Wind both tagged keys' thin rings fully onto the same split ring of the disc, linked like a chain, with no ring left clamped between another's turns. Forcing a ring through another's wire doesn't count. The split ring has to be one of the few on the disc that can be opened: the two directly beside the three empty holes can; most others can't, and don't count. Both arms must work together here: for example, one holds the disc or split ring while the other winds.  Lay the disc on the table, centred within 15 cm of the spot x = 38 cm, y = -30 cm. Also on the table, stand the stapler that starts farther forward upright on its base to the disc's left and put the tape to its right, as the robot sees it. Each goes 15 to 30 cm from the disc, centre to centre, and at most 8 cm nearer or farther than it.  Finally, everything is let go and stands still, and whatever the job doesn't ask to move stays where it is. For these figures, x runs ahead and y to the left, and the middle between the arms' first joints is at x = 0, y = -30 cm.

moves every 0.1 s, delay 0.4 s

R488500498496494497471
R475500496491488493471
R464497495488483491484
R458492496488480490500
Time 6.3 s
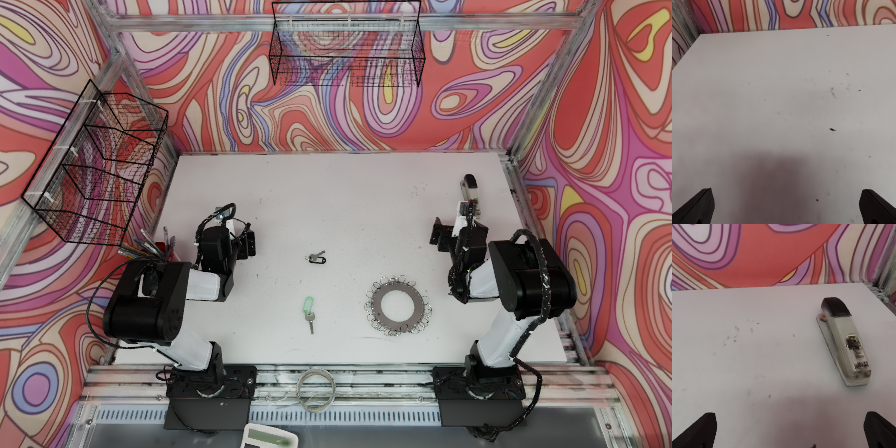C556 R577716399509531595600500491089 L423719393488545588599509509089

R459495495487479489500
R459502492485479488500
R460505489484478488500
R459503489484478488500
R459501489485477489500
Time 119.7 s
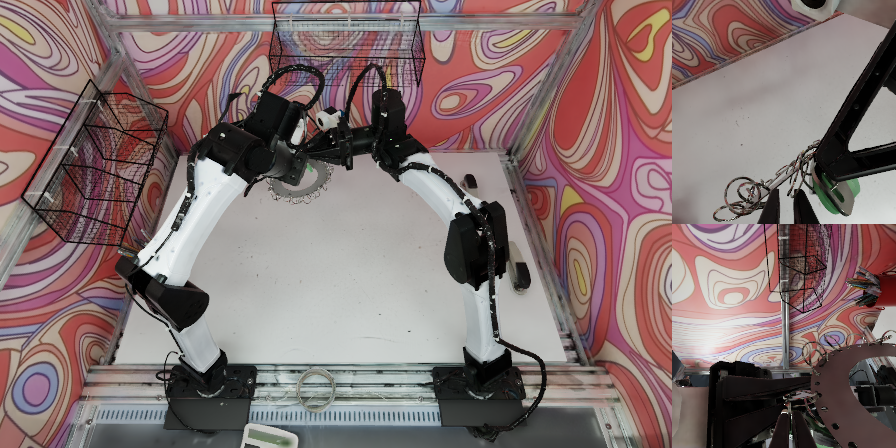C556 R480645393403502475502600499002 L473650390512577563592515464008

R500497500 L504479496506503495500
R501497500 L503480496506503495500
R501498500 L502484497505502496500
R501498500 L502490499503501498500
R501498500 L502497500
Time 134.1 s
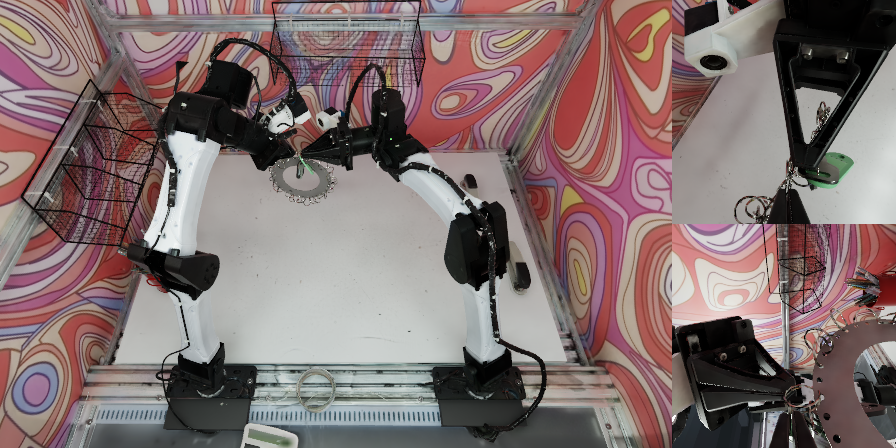C556 R480645393403502475503600498002 L474645393555575537547509412000

R500497499 L500502499
R500497499 L500502499
R500497499 L500502499
R500496499
R500496498
R500496498
R500496498
R500496498 L500501499500500500509
R500496498 L500501498500500500509
R500497498 L500501498499500500508
R499497499 L500502497
R499497500 L501502496
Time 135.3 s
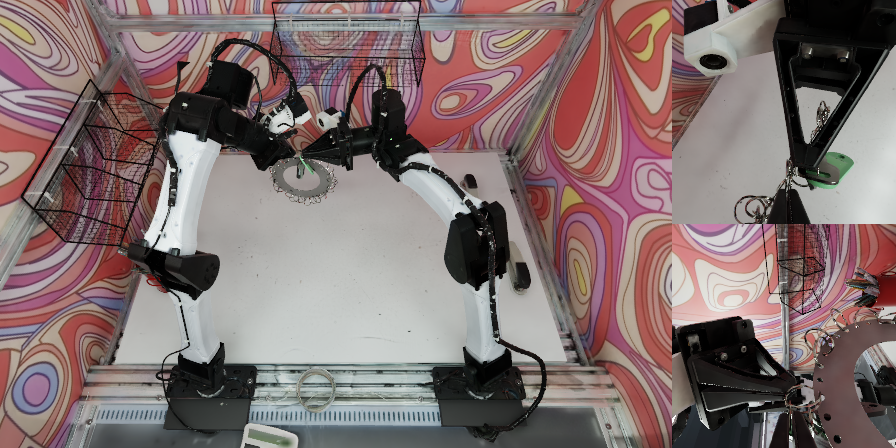C556 R480645393403502475503600498002 L474645393555575537547510412001

R499498500 L501503496
R499498500 L501503496
R499498500 L501503496
L501503496
L501503496
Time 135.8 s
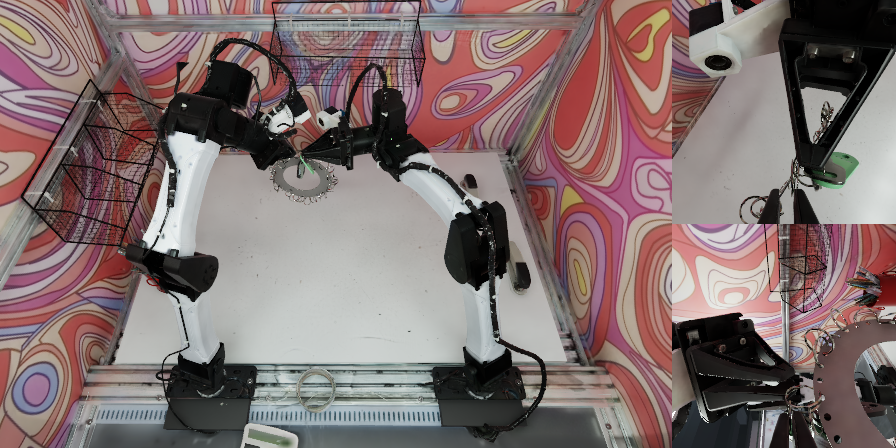C556 R480645393403502475502600499002 L474645394555574539547511412008

L501503496
L501503496
L501503496
L501503496
L501503496
L501503496
L501503496
L501503496
L501503496
L500501496
L498500495
L498500494498501498500
L498502495499501496500
R501502500 L498503495499501496500
R501502500 L499502495498501497500
R502502501 L500502496498501498500
R502502502 L500502496497501498500
R502502502 L500502496497501498500
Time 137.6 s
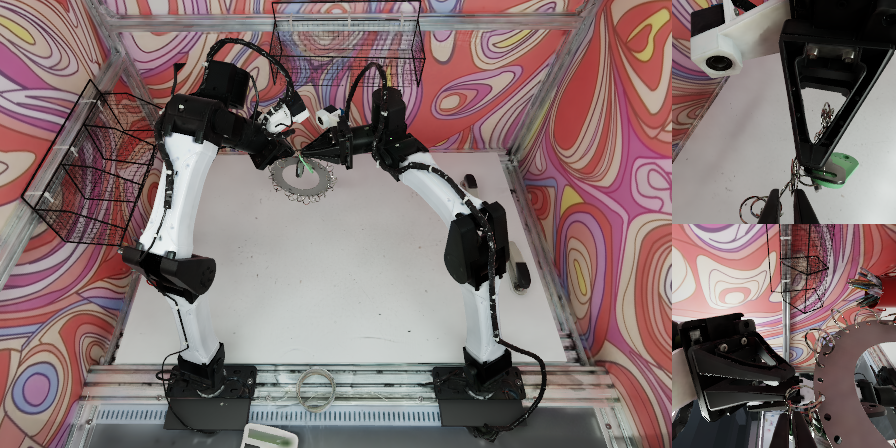C556 R480644393403502475502600500002 L473644394556573540547512413008

R502502501 L501501496497501498500
R502502501 L500502496497501499500
R502502501 L501502496497501499500
R502502501 L501501497
R502503501
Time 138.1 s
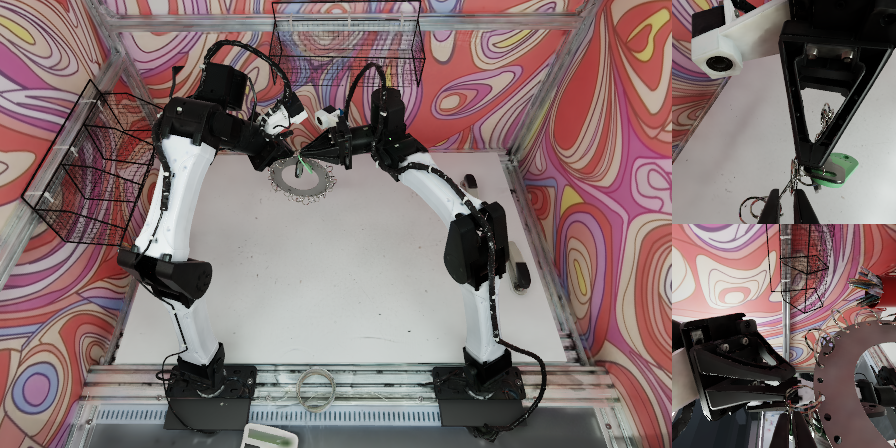C556 R480644393403502475502600500002 L473644393556572540547512413008

R502507502496501498499 L501488502505500498500
R501508502495501497499 L501483502508500497500
R501510502494501497499 L501483503508500497500
R500511503494500497499 L500483503508500498500
R500510503495500497499 L500482502508500498500
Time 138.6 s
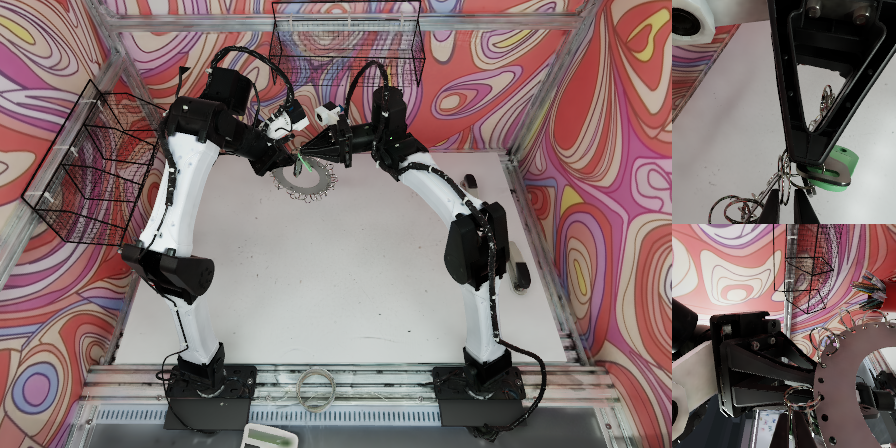C556 R480642393403501475500600504002 L473649392556576533547504412008

R500510503495500497499 L499484500506500498500
R500509503496501498499 L499487500505500498500
R500507503 L500488501505500499500
R499505502 L501490501504500499500
R499503501 L500498500
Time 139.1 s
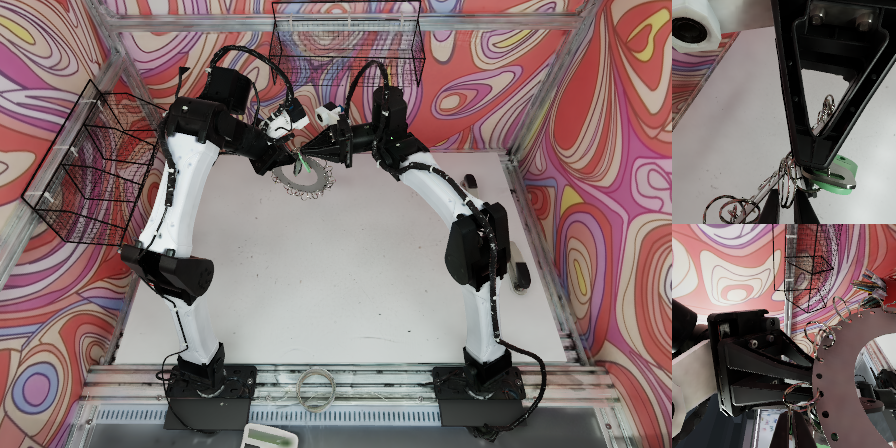C556 R480642392403501475501600503002 L473648392556575534546505412008

R499502501 L499506500
R500502501 L499509500497500501500
L499509500497500501500
L500508500497500501500
L500505500
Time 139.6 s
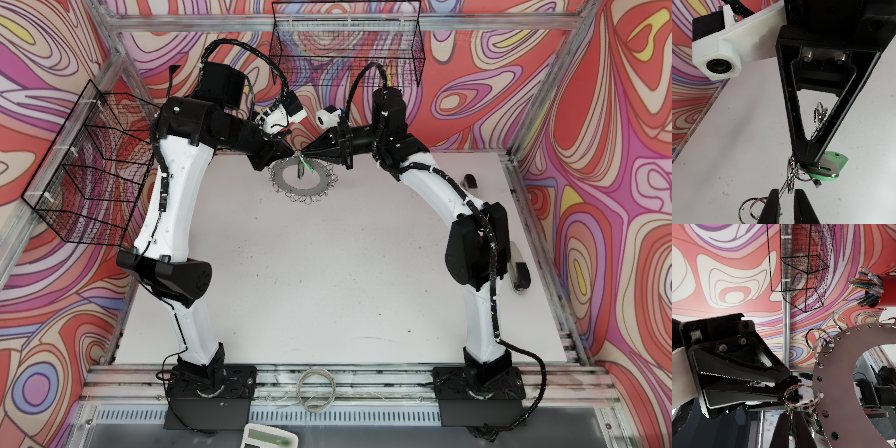C556 R480644392403502475502600500002 L474643392558571540546511412008

L500504500
L500504500
L500504500
L500503500
L499502500
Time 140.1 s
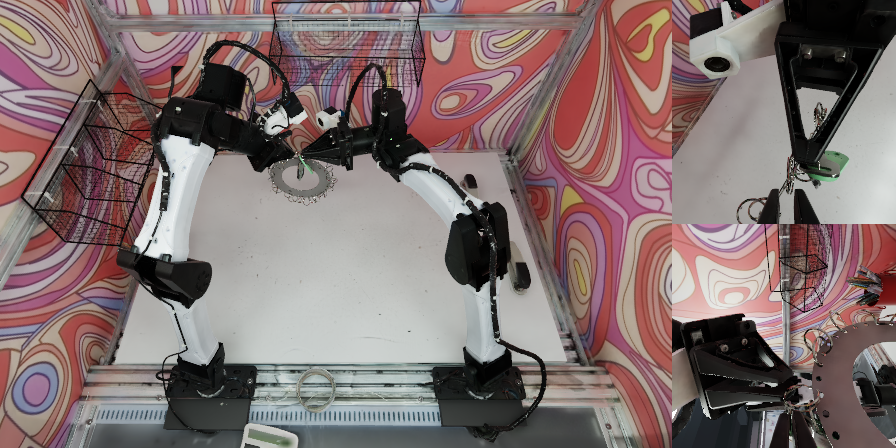C556 R480644392403502475502600499002 L474644392558572539546510412008

hold
hold
hold
hold
L501502500
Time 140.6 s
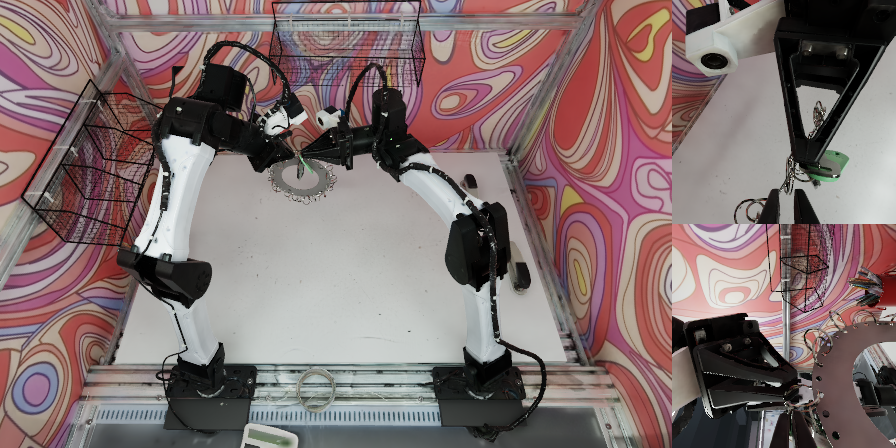C556 R480644393403502475502600500002 L474644392558572538546510412008

L502503500
L502504501
L503503502
L503499502
L503497502
L502497503
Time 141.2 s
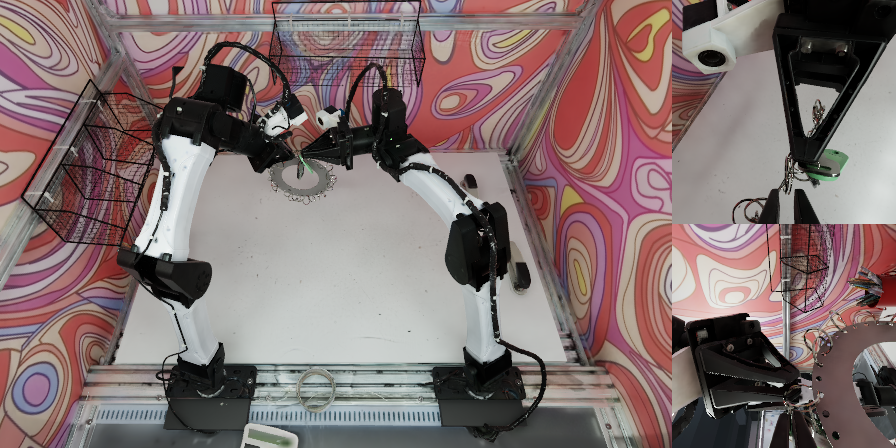C556 R480644393403502475502600500002 L473645392558573537546509412008

L502497503
L501496502
L501496502
L501496502
L501496501
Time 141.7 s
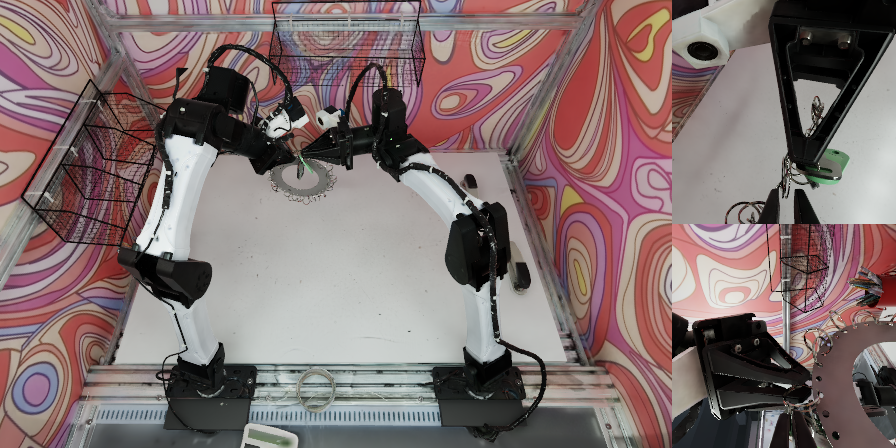C556 R480644393403502475502600500002 L474647392557574536546507412008

L500496500
L499497500
L499497499
L499498499
L499498499
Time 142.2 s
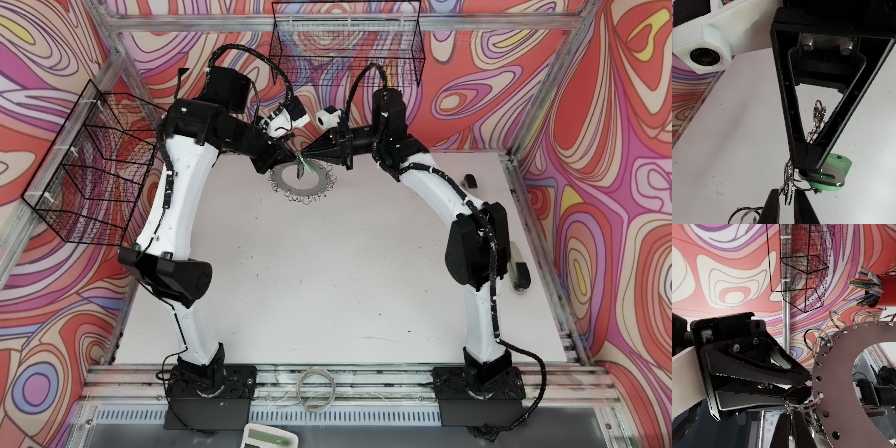C556 R480644393403502475502600500002 L474646393558573537546509411008

L499498499
hold
hold
hold
hold
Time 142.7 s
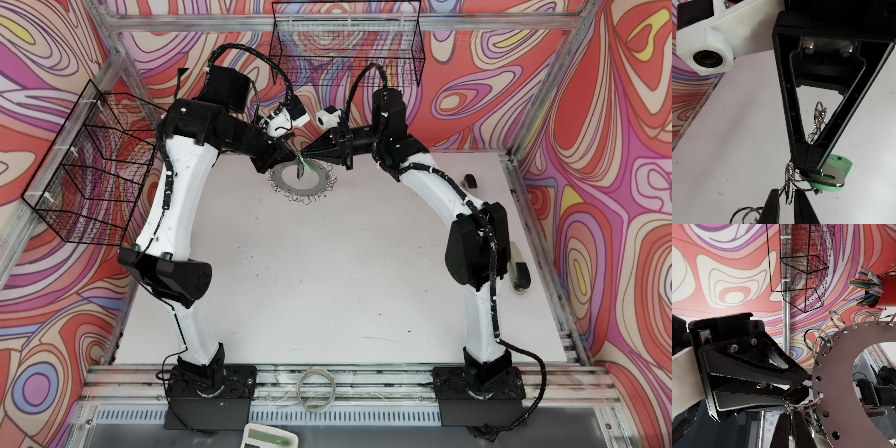C556 R480644393403502475502600500002 L474646393558572538546509412008

L500500500500500500495
L500500500500500500495
hold
hold
hold
hold
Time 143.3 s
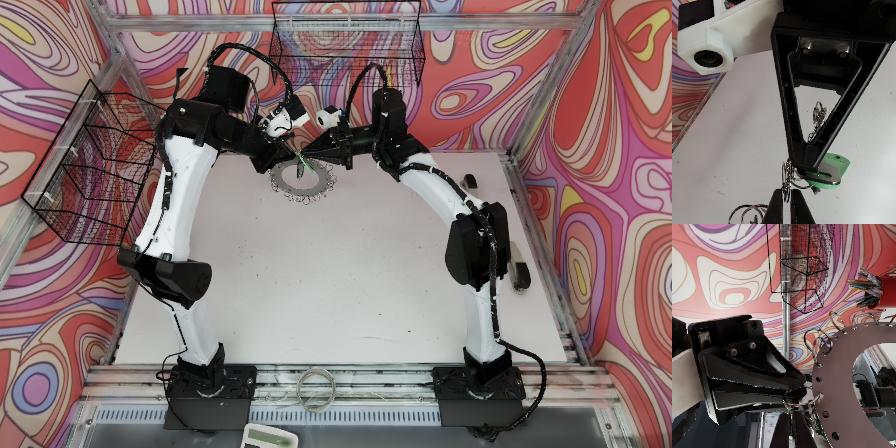C556 R480644393403502476502600500002 L474646393558572538546509412003

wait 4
L500501500502499496500
L500501499504497492500
L500500499506495488500
R500498501 L501499501507494486500
R499498502 L502498503507493485500
R499498503 L503498505507492484500
R499498503 L503498506508491484500
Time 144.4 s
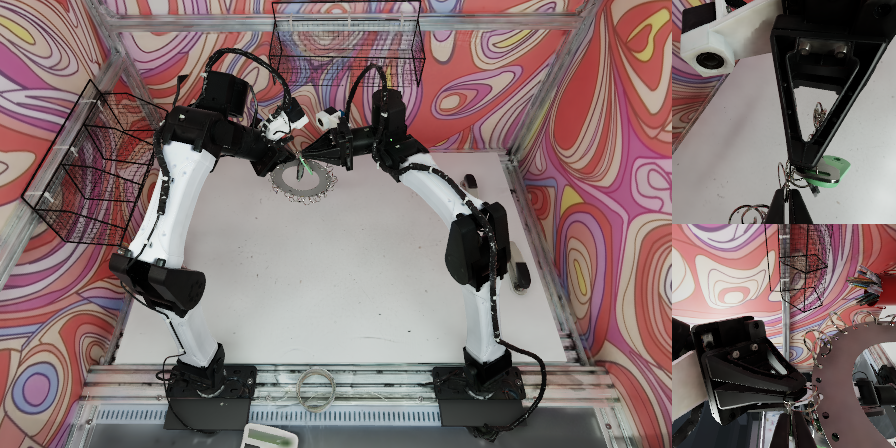C556 R480645392403502474502600499002 L474646392559569541548510413002

R499498503 L503498506508491484500
R500498502 L503498506509490485500
R500498502 L502498506509489486500
R500498501 L502498507510488486500
L502498507511487487500
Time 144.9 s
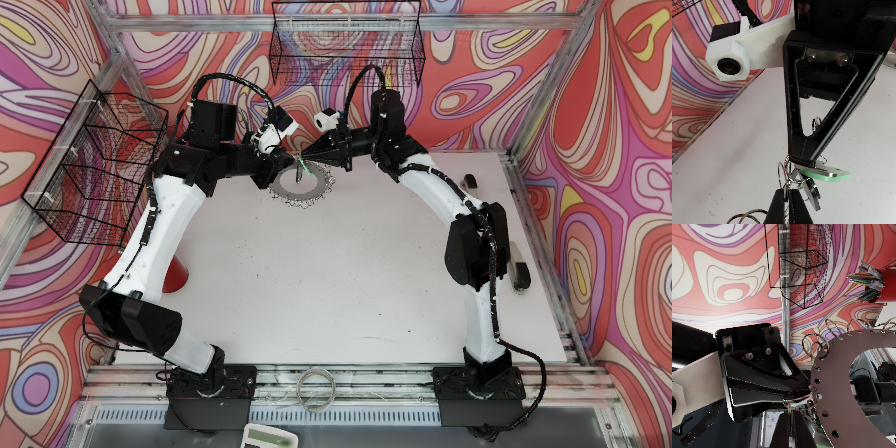C556 R480645391404502473502600499002 L474647390565554554559510420002

L502498508511487487500
L502498508512486488500
L502498508512486488500
L502497507513486488500
L501497507513487489500
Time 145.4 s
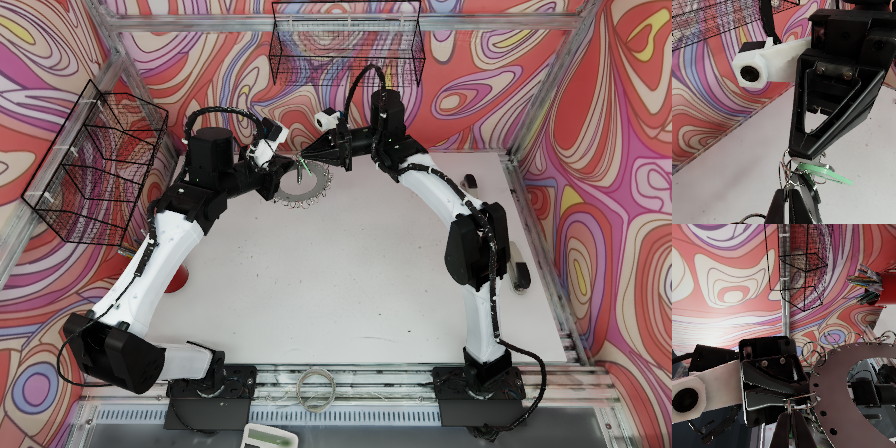C556 R480645392403502474502600499002 L474647389564536568571507430002

L501497506514487489500
L500497506514488490500
L500497505514488490500
L500497505515489491500
L499497505515489491500
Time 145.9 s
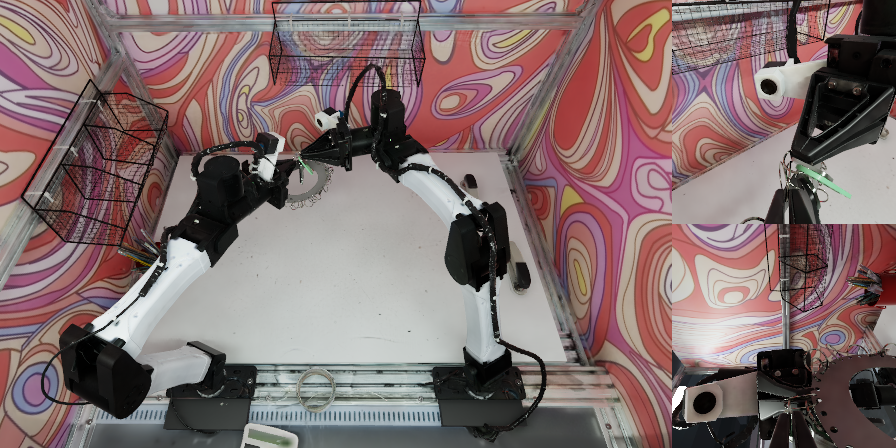C556 R480645392403502475502600499002 L475648389556516581582506443002

L499496505516490492500
L499497506516491492500
L499497506516493492500
L499498505517496493500
L499497504513497496500
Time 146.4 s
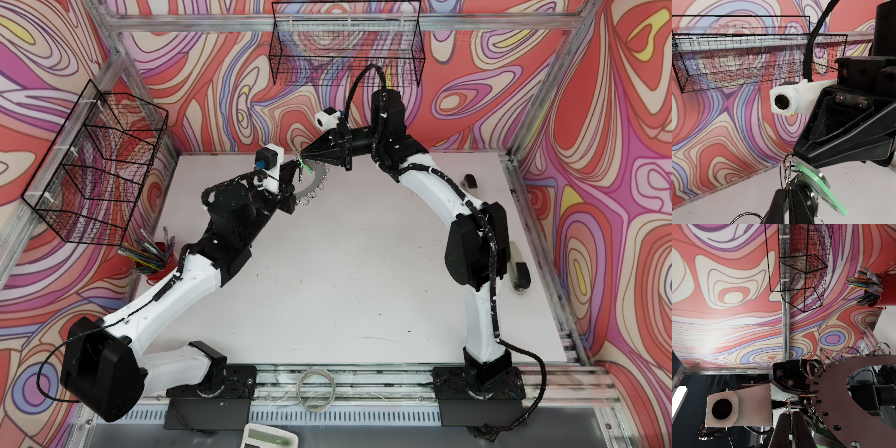C556 R480644392403502475502600499002 L475648389546496589589505454002

L498497503509498498500
L498497503505498500500
L499498503503498500500
R500502500 L499500503503498500500
R500502500 L499500503503498501500
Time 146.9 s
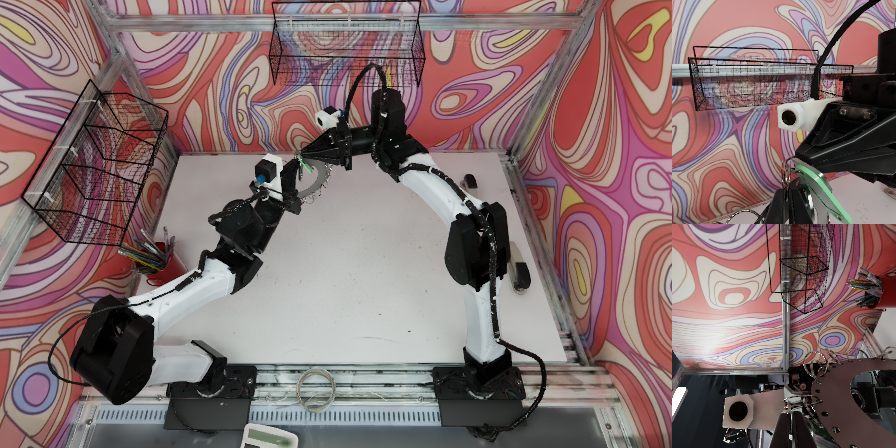C556 R480644393403502475502600500002 L475648391540478589591503459002

R500502499 L499500502
R500503499 L499500502
R500503499 L498500501
R500503500
R500503500
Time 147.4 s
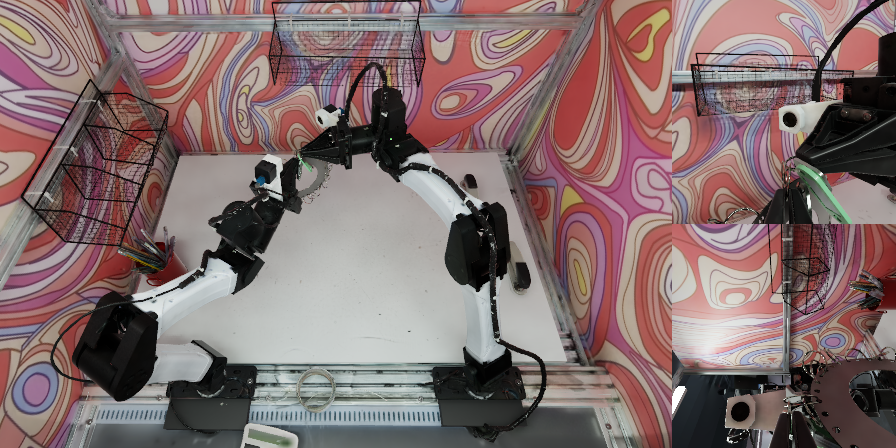C556 R480643393403502476501600501002 L475647391540475588592504460002

R500503499
R500503499
R500503499 L500501500
R500503500 L500502500
R500502500 L500502500500500499508
L500502501500500499508
L500502501499500500506
L501504501
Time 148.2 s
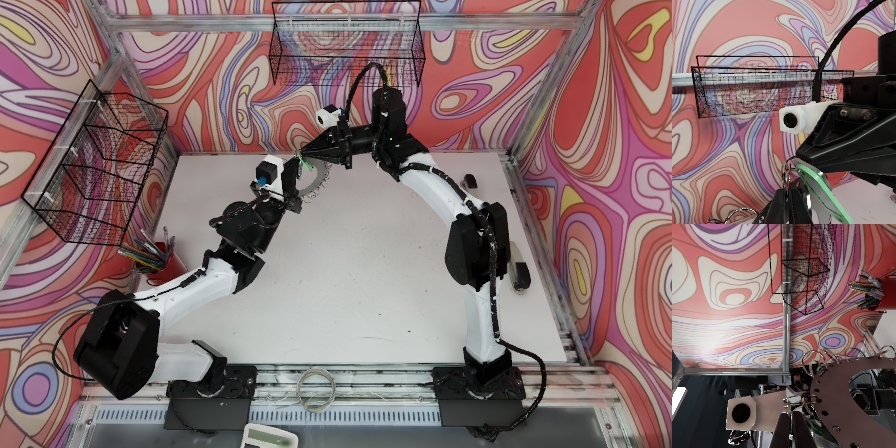C556 R480644393403502476502600500002 L475648391539475588592505461002

L502505501
L502505501
L501506498
L500507495
L499506494492501503500
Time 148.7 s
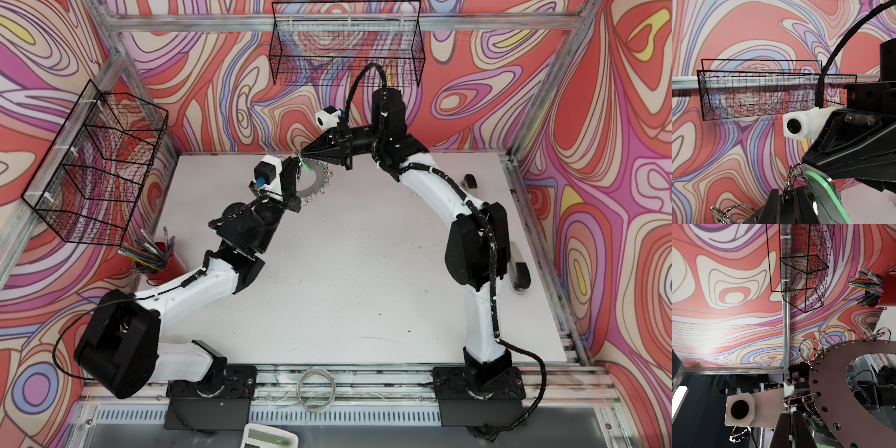C556 R480644392403502475502600499002 L475647391538473588592505462008

L498503494486500505500
L498498493482500507500
L499494494479499507500
L501498496477499508500
L501506497474499509500
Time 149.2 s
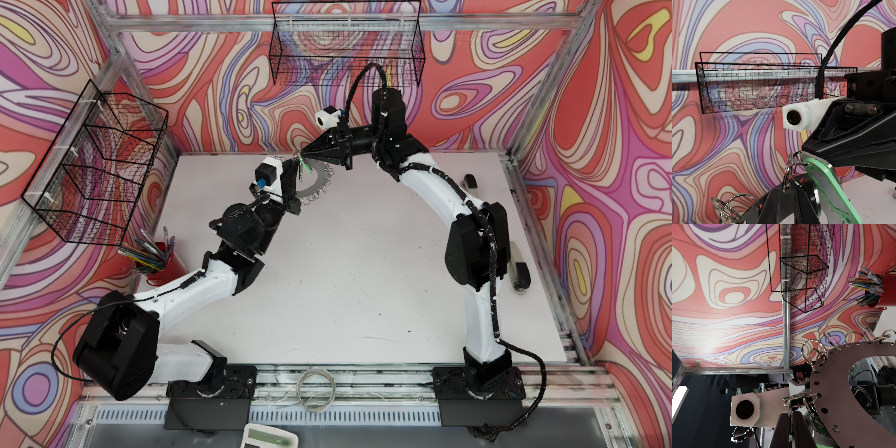C556 R480644392403502475502600499002 L474649390538477590592505462008

L500511497473499510500
L499511496473499510500
L499511496473499510500
L500514496472499511500
L500516496472499511500
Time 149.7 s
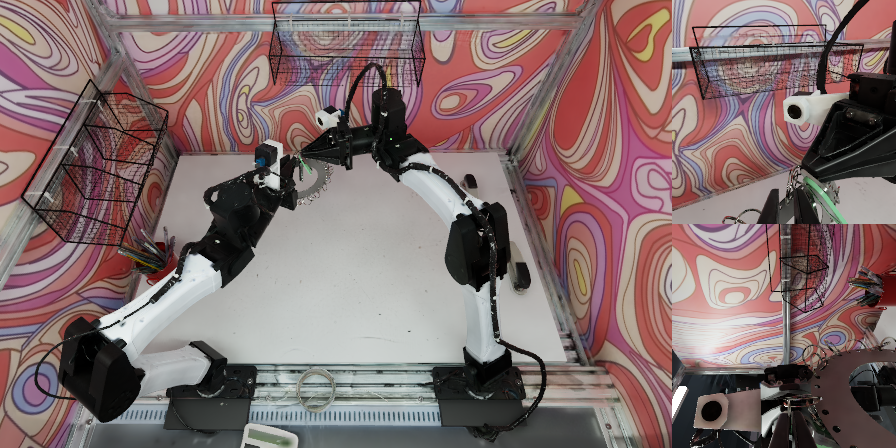C556 R480644392403502475502600499002 L474644389538499593592505462008

L499516494472499511500
L498514492472499511500
L497512491473499510500
L497512490473499510500
L496513489473499510500
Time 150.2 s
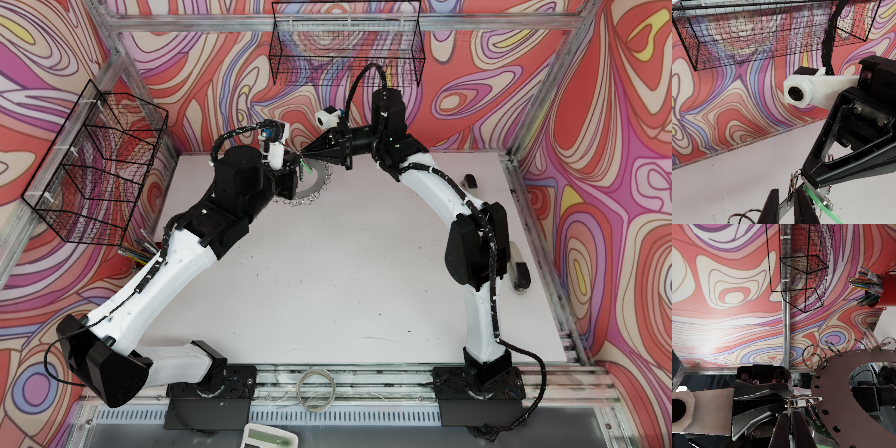C556 R480644392403502475502600499002 L474642390535528589592505462008

L496513489472499510500
L495514487472499510500
L495515485478500508500
L492516483483500506500
L491516483488500504500
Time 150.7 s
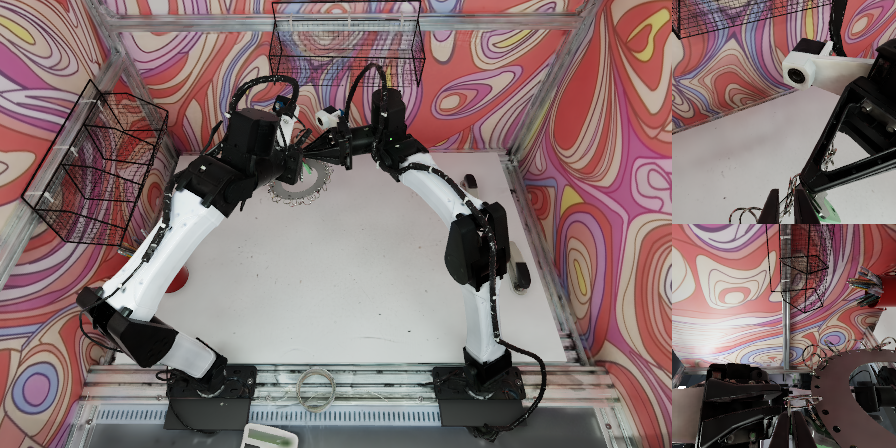C556 R480644393403502475502600500002 L476641392529554579593505462008

L493509488492499501500
L496505493495499500500
L496502494496499500500
L497500496
L498500498
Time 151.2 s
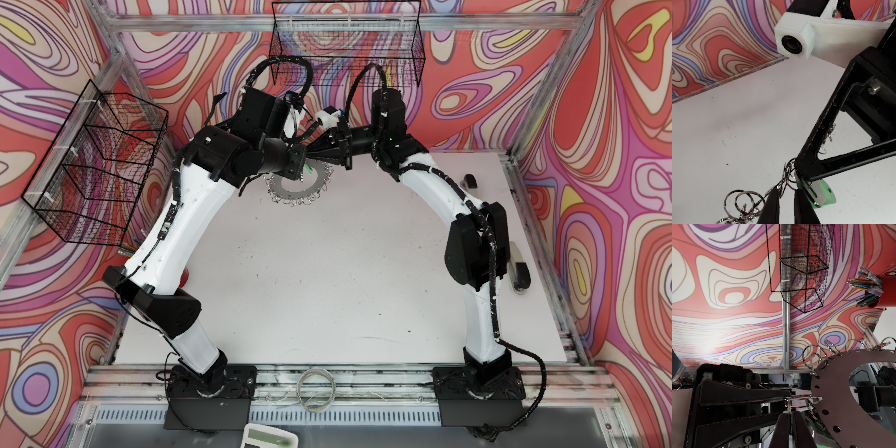C556 R480644393403502475502600500002 L476643390524570567592506461008

hold
L500502501
hold
hold
hold
